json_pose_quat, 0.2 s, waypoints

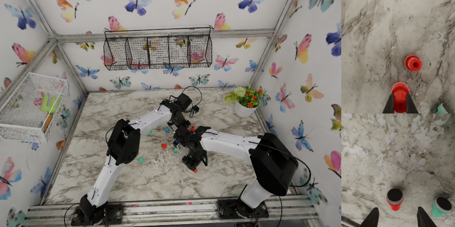R 186 -113 54, -1 -1 -100, 71 -71 0, 48. L 396 -92 60, 22 -34 -92, -86 -51 -2, 16. Camera -101 -6 808, 62 -1 -78, -4 -100 -1
{"right": {"position": [0.186, -0.113, 0.054], "rotation": [0.001, 0.924, 0.383, -0.007], "gripper": 0.048}, "left": {"position": [0.396, -0.092, 0.060], "rotation": [0.094, 0.850, -0.486, 0.182], "gripper": 0.016}}

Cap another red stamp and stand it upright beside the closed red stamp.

{"right": {"position": [0.183, -0.109, 0.051], "rotation": [-0.002, 0.924, 0.383, -0.007]}, "left": {"position": [0.397, -0.092, 0.046], "rotation": [0.102, 0.849, -0.488, 0.175], "gripper": 0.000}}
